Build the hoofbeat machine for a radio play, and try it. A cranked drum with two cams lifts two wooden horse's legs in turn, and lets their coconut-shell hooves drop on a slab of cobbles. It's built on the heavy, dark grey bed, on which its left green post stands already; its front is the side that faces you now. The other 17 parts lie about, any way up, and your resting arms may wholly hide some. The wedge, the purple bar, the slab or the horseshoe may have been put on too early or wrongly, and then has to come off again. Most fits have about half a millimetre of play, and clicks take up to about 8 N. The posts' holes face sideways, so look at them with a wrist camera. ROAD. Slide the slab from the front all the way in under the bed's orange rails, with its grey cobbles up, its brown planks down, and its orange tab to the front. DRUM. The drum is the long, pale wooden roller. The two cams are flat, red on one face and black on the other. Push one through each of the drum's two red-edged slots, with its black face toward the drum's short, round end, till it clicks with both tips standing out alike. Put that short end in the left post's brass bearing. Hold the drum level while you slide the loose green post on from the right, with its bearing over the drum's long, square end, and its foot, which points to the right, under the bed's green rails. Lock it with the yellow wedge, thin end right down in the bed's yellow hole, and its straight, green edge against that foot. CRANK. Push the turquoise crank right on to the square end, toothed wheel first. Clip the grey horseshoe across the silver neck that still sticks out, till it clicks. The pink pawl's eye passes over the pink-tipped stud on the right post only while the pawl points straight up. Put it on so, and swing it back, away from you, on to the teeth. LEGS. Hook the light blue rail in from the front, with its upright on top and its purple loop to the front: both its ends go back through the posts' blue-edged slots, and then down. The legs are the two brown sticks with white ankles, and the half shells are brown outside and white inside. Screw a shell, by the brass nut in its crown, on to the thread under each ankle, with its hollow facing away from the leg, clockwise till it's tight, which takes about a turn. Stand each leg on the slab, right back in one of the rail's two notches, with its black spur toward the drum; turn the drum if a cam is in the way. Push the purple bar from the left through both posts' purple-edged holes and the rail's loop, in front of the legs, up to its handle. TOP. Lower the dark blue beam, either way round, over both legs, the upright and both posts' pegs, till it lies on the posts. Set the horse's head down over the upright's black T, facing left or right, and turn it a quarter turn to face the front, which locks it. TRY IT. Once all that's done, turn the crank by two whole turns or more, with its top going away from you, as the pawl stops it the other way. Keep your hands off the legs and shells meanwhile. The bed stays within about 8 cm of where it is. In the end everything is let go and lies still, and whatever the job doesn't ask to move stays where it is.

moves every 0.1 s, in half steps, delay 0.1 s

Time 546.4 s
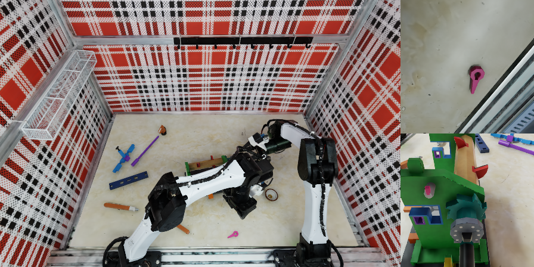C550 R538692377407532481481502598051 L535695312496598483549487414047

L512550463526530522500
L497546485517514515500
L490544501509504508500
L487534506506500506500
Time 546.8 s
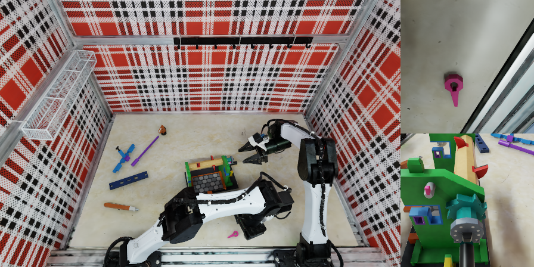C550 R538692377407532481481502598051 L537704304486599491537497407047

L493518505504500505500
L500502507
L499500506
L496498507
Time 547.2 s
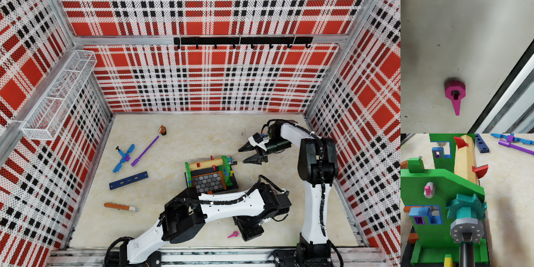C550 R538692377407532481481502598051 L536706304485598491536497407047

L496498507
L497498505
L496498502
L497496501
